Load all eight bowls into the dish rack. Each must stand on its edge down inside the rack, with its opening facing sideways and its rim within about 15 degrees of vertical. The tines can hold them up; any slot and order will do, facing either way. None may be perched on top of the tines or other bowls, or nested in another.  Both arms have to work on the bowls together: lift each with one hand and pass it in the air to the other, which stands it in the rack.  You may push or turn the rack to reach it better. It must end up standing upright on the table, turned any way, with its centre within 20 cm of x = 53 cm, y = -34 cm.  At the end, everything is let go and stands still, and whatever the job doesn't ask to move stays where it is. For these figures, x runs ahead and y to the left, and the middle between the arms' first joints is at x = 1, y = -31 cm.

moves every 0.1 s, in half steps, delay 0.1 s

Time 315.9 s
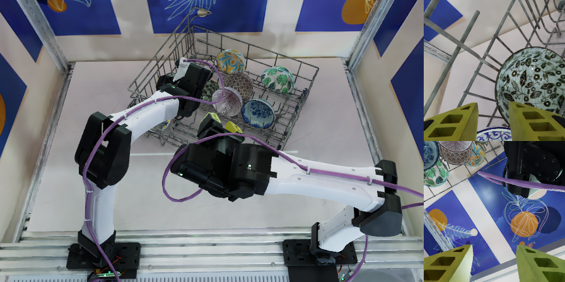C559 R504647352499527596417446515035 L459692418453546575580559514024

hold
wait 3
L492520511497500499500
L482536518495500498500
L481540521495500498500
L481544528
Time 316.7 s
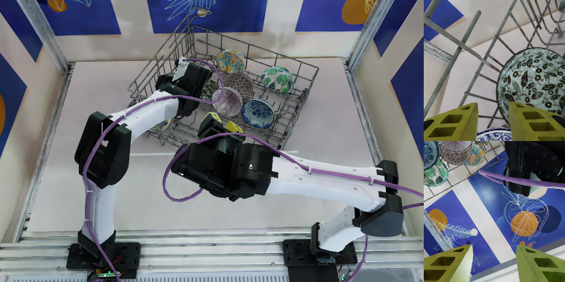C559 R504647352499527596417446515035 L458692419452546575580559514024

L483542529
L489536528
L491534527
L494532523
L495534521
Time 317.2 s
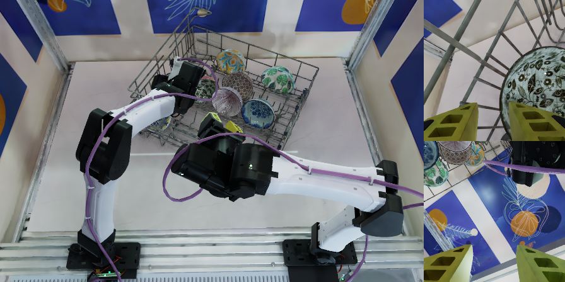C559 R504647352499527596417446514035 L454696422452547574580559515024

L497532517
L495530516
L493532517
L496530513
L497530513
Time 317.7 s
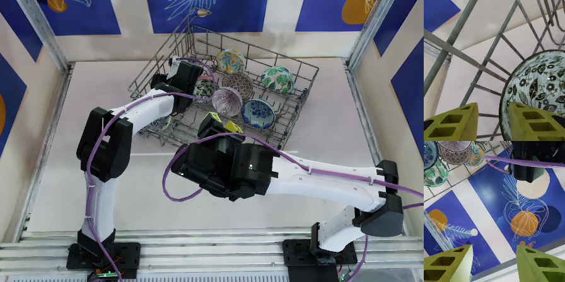C559 R504647352499527596417445514035 L453697425452547574580558515024

L500528509
L500526509496504500494
L499526507497504499494
L499524507497504499492
L499520507497504499495
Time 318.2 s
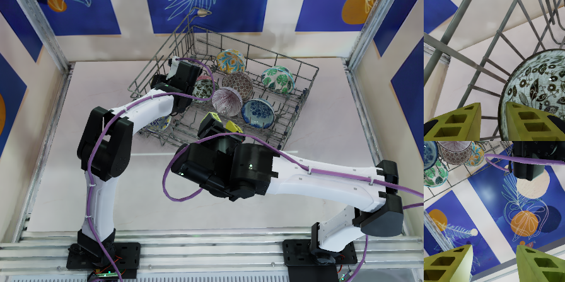C559 R504647352499527596417445514035 L453698425452547574580559514018

L496520506497504499493
L496518505498502501495
L494516501498500501493
L491514500498500501494
L488512499499498503495
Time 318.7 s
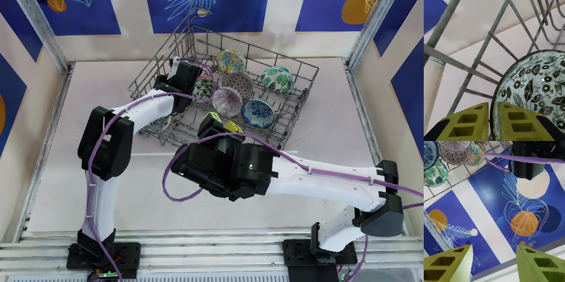C559 R504647352499527596417445514035 L454699426454549575581558512006

L488510499499498503495
L488510499
L488510499500498500504
L488510499
L490510498
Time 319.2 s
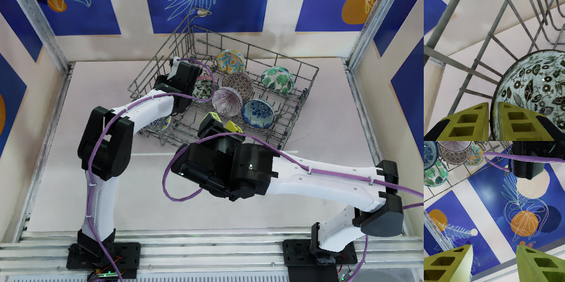C559 R504647352499527596417445514035 L454699426454548575580558511006

L490510498
L490510498
L488510499
L490510498
L490510498
L488510499
L488510499
L488510499
L490510498
L490510498
L488510499
L490510498
L500500500502500508490
L509488500504504516495
L517482503503508528496
L521478503503512537496
L524476503501512542496
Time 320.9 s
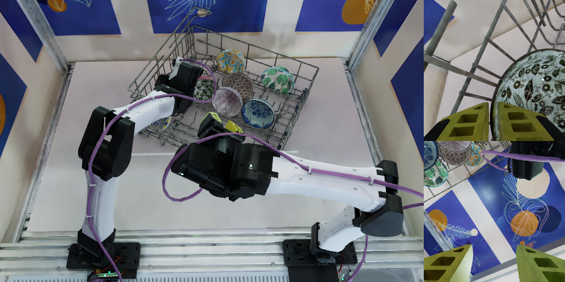C559 R504647352499527596418445514035 L455699426454546576577564508006

L522474504501512547496
L524472503500512549496
L523472502499510552496
L522470500498508553497
L521468498497506551497
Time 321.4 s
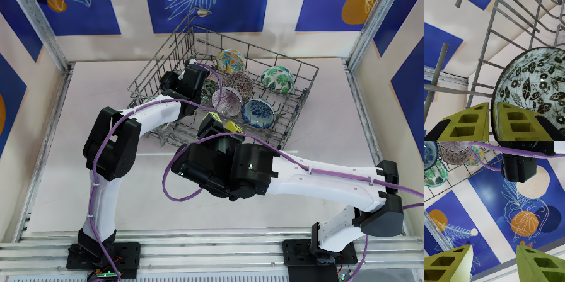C559 R504647352499527596418445514035 L459696428452535581559581500005

L514472497498502537497
L509474495501500524497
L506476495504498512497
L504478494505496506497
L504478494506494504497
